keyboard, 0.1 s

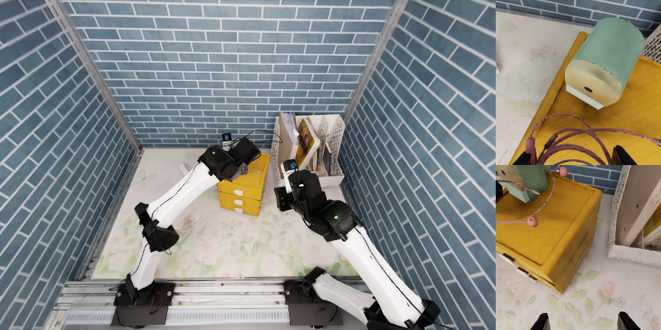R 132 573 374, -21 62 76, 96 0 27, 50. L -49 597 494, -6 72 69, 98 -7 16, 55. Camera 891, 1 77 64, 100 -2 0

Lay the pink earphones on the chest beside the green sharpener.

L> d2 f1 w1 x41
